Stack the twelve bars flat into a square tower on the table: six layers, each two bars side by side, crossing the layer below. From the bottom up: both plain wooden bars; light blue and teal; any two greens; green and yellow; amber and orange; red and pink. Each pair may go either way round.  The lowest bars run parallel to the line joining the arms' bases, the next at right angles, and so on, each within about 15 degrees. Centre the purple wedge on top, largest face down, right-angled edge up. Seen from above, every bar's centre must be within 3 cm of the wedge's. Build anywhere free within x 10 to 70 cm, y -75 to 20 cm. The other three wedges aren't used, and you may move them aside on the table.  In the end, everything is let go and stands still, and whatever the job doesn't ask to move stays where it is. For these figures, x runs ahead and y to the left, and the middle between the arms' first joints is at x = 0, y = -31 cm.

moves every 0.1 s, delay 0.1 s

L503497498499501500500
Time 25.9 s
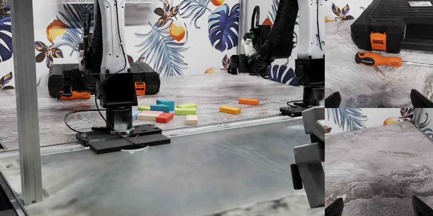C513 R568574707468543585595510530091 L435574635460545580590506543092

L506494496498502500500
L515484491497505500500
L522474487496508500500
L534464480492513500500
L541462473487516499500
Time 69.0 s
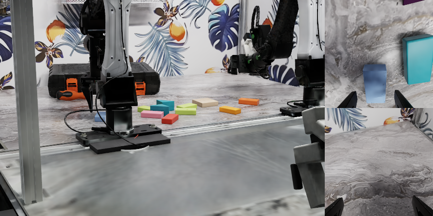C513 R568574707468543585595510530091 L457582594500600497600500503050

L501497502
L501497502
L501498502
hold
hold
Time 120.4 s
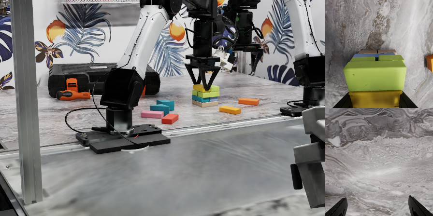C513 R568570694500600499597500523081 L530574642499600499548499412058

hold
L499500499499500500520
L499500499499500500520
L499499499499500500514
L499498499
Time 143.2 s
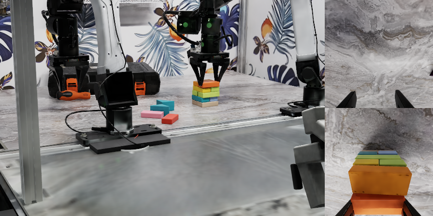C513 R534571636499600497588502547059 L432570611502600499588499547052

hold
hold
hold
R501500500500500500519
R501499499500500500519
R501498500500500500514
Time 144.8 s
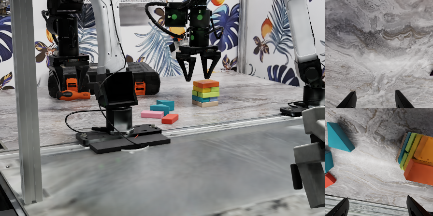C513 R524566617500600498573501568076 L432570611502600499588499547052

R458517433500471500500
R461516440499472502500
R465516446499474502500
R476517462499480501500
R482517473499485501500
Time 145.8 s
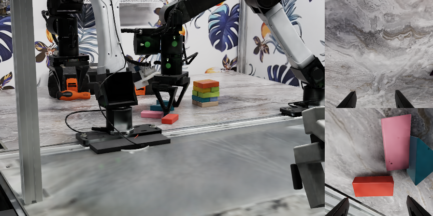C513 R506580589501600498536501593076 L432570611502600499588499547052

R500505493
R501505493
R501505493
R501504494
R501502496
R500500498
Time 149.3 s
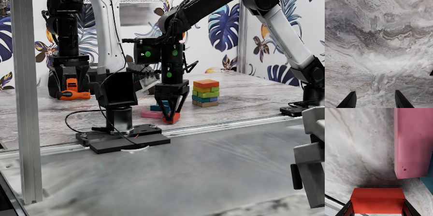C513 R507583587503600498533500595059 L432570611502600499588499547052

R514444536500483503490
R521449552500476504490
R529455568500470504490
R534462574500465503490
R535466576501461503490
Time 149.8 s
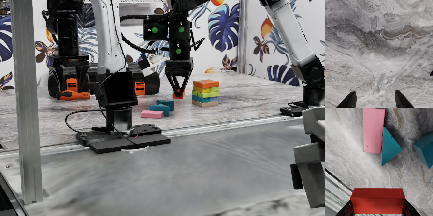C513 R515570606503600498508502600059 L432570611502600499588499547052

R536468575501459503490
R535476571501459503490
R534484566501461503490
R527494549501467502490
R519500534500474503490
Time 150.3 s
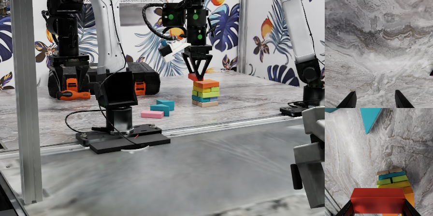C513 R529565635504600499469503595059 L432570611502600499588499547052

R507502518500482504490
R501503507500489506490
R497498503501494506490
R497498502500497505490
R497497503500498504490
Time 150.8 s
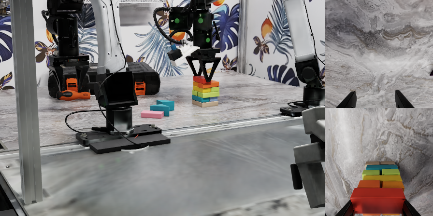C513 R531568639504600499455502589059 L432570611502600499588499547052

R498497503500499503490
R498497502500500503490
R498497502500500503490
R498497502500500503490
R498497502
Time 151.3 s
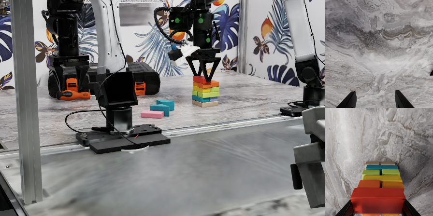C513 R531568639503600500453502588058 L432570611502600499588499547052

R498497502
R499498502
R499498501
R500498500
hold
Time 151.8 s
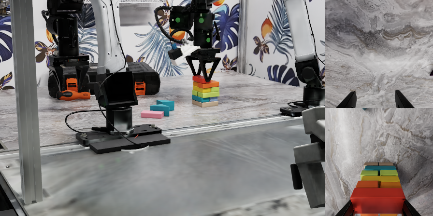C513 R530568640502600499453501588058 L432570611502600499588499547052

hold
R501498500
R501498500
R501498499
hold
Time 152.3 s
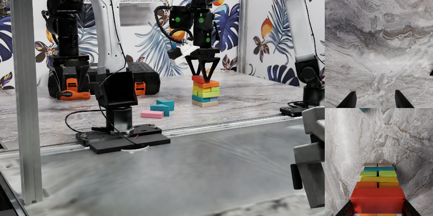C513 R530568640501600500453501588058 L432570611502600499588499547052

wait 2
R501498500500500500519
R501498500500500500519
R501498500500500500514
R501498500
R501483499
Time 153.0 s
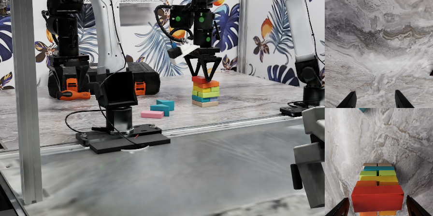C513 R530567640500600500453500588076 L432570611502600499588499547052

R500468499500501499500
R494468494500508500500
R490476489500515500500
R485495476498529498500
R476506466498541497500
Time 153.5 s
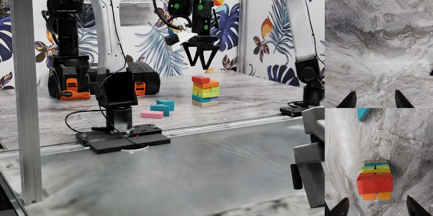C513 R527557638498600500464499593076 L432570611502600499588499547052

R463517457497556497500
R456525453497569496500
R454528452497578496500
R454527453498583497500
R457526456498585498500
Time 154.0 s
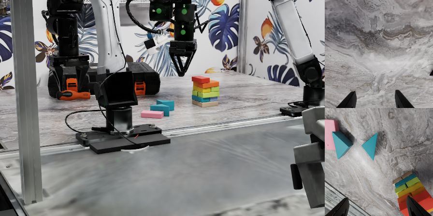C513 R513561621499600499526502597076 L432570611502600499588499547052

R459526458498587498500
R462528460498587497500
R465530461498587496500
R473531468498578496500
R481532474499569495500
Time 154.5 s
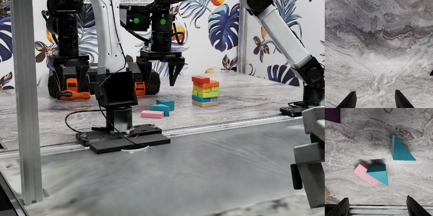C513 R496568604496600497594505534076 L432570611502600499588499547052

R490531483499552495500
R493530489500538496500
R497532493501524496500
R497535495501513497500
R498533495501507497500
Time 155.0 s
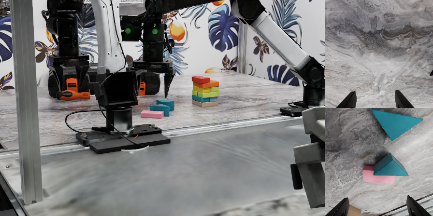C513 R491574599496600497598503479076 L432570611502600499588499547052

R500529496501503497500
R499524496501502497500
R500521496502501497500
R501520496502500497500
R501520496502500497500
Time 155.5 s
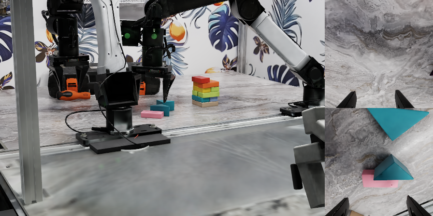C513 R490576599496600497597503476076 L432570611502600499588499547052

R501518497502500497500
R502512499
R501505501
R500500503
R500498502
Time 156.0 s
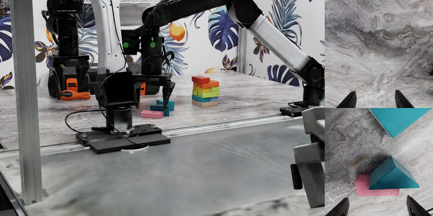C513 R491582598499600498597500476076 L432570611502600499588499547052

R500498502
R500498501
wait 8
R500503500
R500508500
R500513500
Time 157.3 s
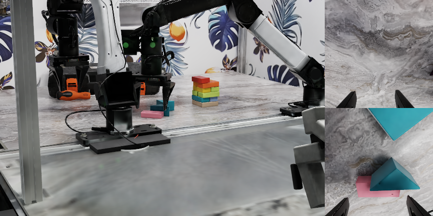C513 R491582598499600499597500476076 L432570611502600499588499547052

R500517500
R498513499
R497508499
R496504499
R497503500
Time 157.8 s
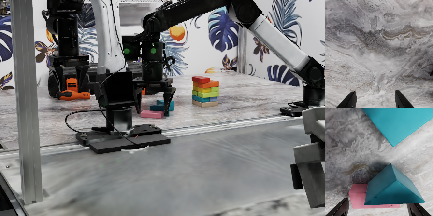C513 R491586598500600499597500476076 L432570611502600499588499547052

R498503500
R499503500
R499503500
R500503500
hold
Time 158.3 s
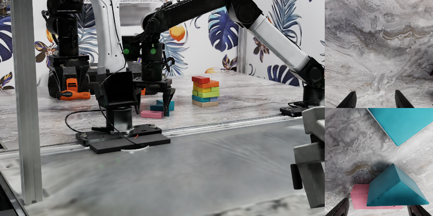C513 R491586598499600499597501476076 L432570611502600499588499547052

hold
hold
hold
R501501500500500500474
R501501500500500500474
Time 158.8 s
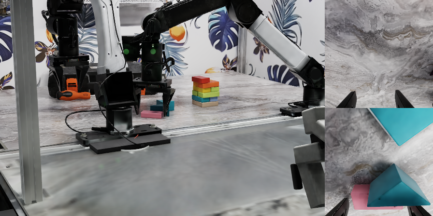C513 R491586598499600498597501476071 L432570611502600499588499547052

R500500500500500500486
R500500500500500500493
R500500500500500500493
R500500500500500500493
R502482498
R503465497
R502449499500498500490
R499437501
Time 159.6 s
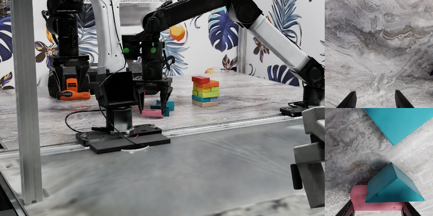C513 R491582598499600498597501476058 L432570611502600499588499547052

R506447506500489500490
R517464510501481497490
R531480519502465495490
R534475525502453497490
R536465535500440502490
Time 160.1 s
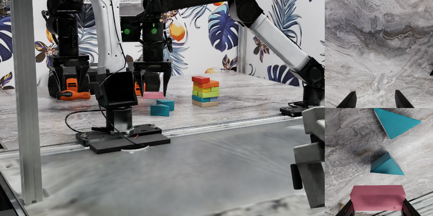C513 R495573599503600499600497497058 L432570611502600499588499547052

R533458541498431507490
R538461546498425507490
R538465547498421508490
R541470549499419507490
R543472550499417507490
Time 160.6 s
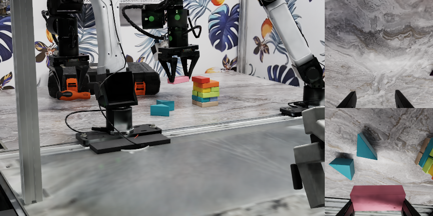C513 R516563619506600498567498575058 L432570611502600499588499547052

R546478552499417507490
R549484554500416507490
R545490550500422507490
R540494545500428507490
R526497533501443507490
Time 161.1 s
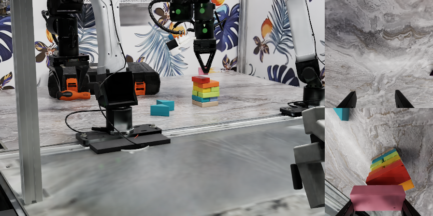C513 R536561639506600498490503599058 L432570611502600499588499547052

R514499522501456507490
R500505510501472507490
R493510503501482506490
R489509500501490506490
R486506499501495506490
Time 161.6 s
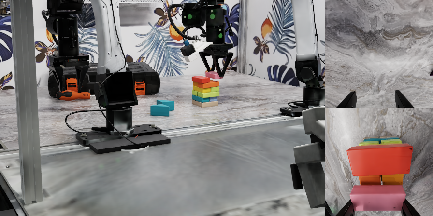C513 R541566645505600500456503590058 L432570611502600499588499547052

R487501500500497506490
R491500499500498504490
R494499498499498503490
R495499497499498502490
R496498497
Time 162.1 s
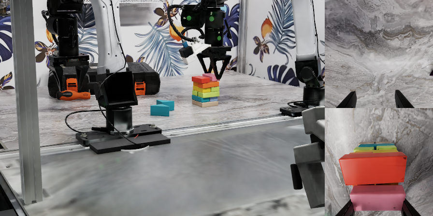C513 R539567645502600501456500590058 L432570611502600499588499547052

R496498497
R496498497
R497498498
R497498498
R497498498
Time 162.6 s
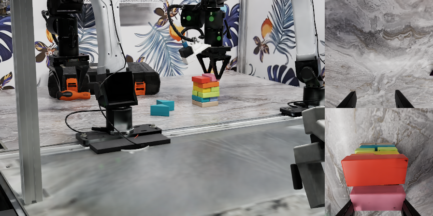C513 R539567645502600501454500589058 L432570611502600499588499547052

R498498499
R498498500
R498498500
R498499500
R499499501
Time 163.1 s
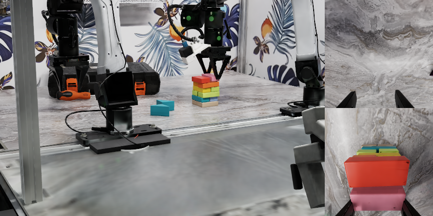C513 R538567645501600500454500589058 L432570611502600499588499547052

R499499501
R499499501
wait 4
R500499500500500500519
R500499500500500500519
R500498500500500500514
R501498500
R501486500 L518502507500503500500
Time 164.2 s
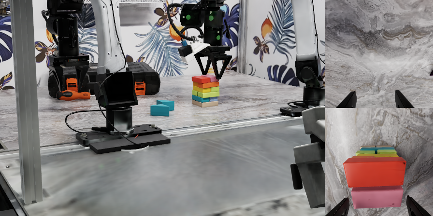C513 R538566645500600500454500589076 L432570611502600499588499547052

R502473500 L535503514500507500500
R507473511 L564506525500514500500
R515481520 L584508533501518500500
R527496540498500496500 L578510531501515501500
R533503557499500496500 L564512526501511501500
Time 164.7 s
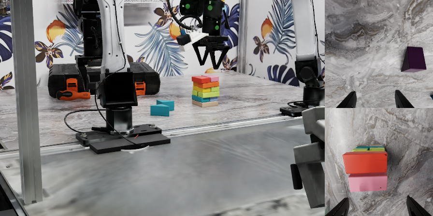C513 R538558651498600501455498589076 L457571621502600498597498526052

R534508570499498497500 L533519515500503500500
R532511574499496497500 L510525508
R530512574499494497500 L499521505500497501500
R529511572499494498500 L499517502
R527511564499493498500 L499512501
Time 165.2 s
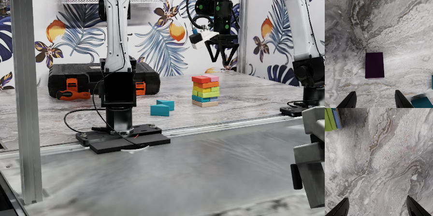C513 R549561683499600502459498591076 L466575625502600500598498522052

R526511556498494498500 L499511501
R520513537497494497500 L499511499
R515515522496495497500 L499511498
R511512505496496497500 L499509498497499500500
R507508498496497498500 L499506499
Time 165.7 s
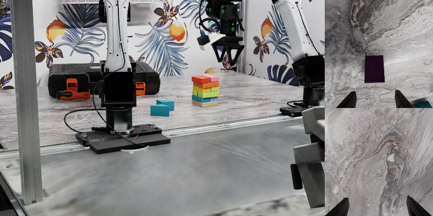C513 R555565702499600503456497590076 L466577625502600499597498523052

R506504496497498498500 L499502500
R505504496497499498500
R505504496497499498500
R505504496497500498500
R504504496497500499500
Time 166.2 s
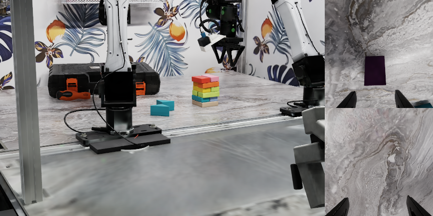C513 R556565701500600502454498589076 L466578625502600498597499523052

R504504497
R503503498
R503503499
R502503499
R501502499
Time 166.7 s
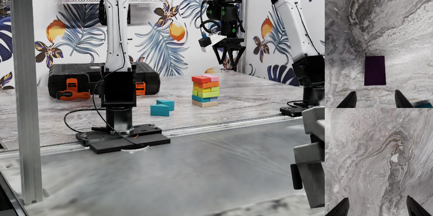C513 R557566701500600500454500589076 L466578625502600498597499523052

hold
hold
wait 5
L500505502
L500511503
L500517503
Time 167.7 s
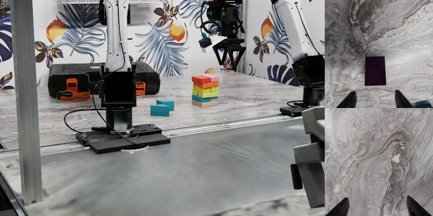C513 R557566700500600500454501589076 L465578625502600498597499523052

L500522503
L500522499
L500522495
L500516495
L501511497
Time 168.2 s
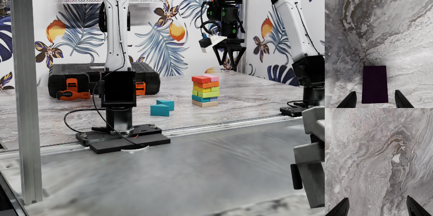C513 R557566700500600500454501589076 L465584626502600499597499524052

L501508498
L501508496
L501508495
L501508494
L501506495
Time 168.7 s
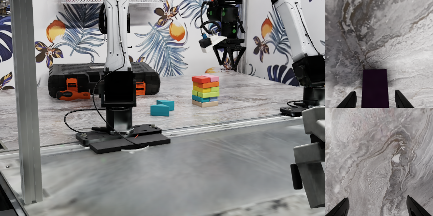C513 R557566700500600500454501589076 L465585626502600499597499524052

L501504497
hold
hold
hold
hold
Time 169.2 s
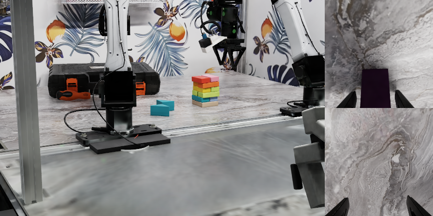C513 R557566700500600500454500589076 L465586625502600499597499524052

L500500500500500500469
L500500500500500500469
L500500500500500500484
L500500500500500500493
L500500500500500500493
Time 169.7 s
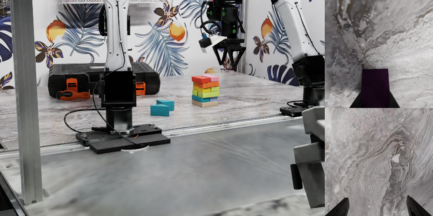C513 R557566700500600500454500589076 L465586625502600499597499524028

L500500500500500500493
L501488498
L502477497
L512466501500506500490
L522455507501511500490
L543448516503522500490
L561447517503531500490
L575449515501539500490
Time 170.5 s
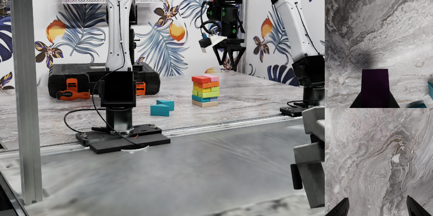C513 R557566700500600500454500589076 L473577628502600498599499512028

L580452513499544501490
L579458512498546502490
L576464509496547503490
L569475506496548503490
L564484505496548503490
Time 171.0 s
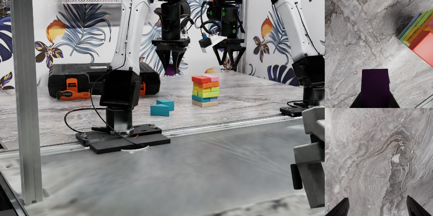C513 R557566700500600500454500589076 L512559640502600502587499450028

L551495501496545504490
L543500500496541504490
L527504498497531503490
L517505498498523502490
L506507497498515502490
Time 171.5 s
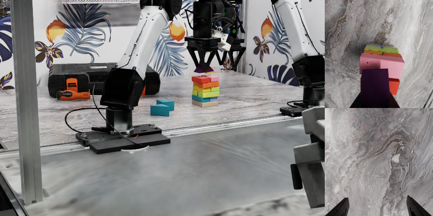C513 R557566700500600500454500589076 L531561642500600499555499417028

L503509499499509501490
L502505501500505500490
L501503501501503500490
hold
hold
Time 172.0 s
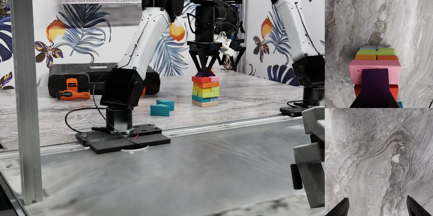C513 R557566700500600500454500589076 L531564642499600498550499414028

hold
hold
L501499499500502500519
L501498499500502500519
L501497499500501500514
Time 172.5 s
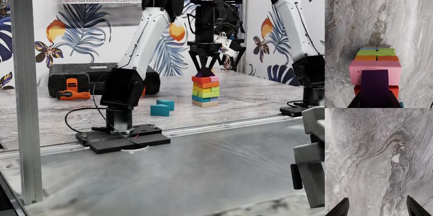C513 R557566700500600500454500589076 L531564642498600498549499413045

L501496499
L502478500503500497500
L502460500506500496500
L501451500508500495500
L501447499510500494500
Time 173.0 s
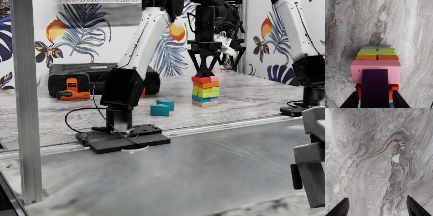C513 R557566700500600500454500589076 L531560643500600500549500413046

L486461489504500497513
L473474482498500500513
L464490478495500502508
L461500478494500503500
L472498486497500501500
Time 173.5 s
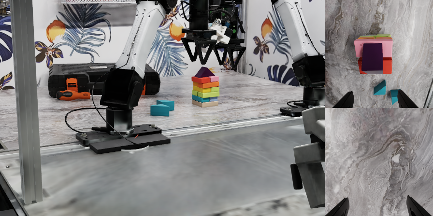C513 R557566700500600500454500589076 L522556636497600497548498412059

L489490497
L500485503504500497500
L501485503504500497500
L501485502504500497500
L501485502504500497500
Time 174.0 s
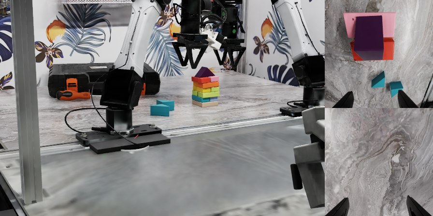C513 R557566700500600500454500589076 L519556635497600495548497412059

L501486501504499497500
L501490501503499498500
L501495501
hold
hold
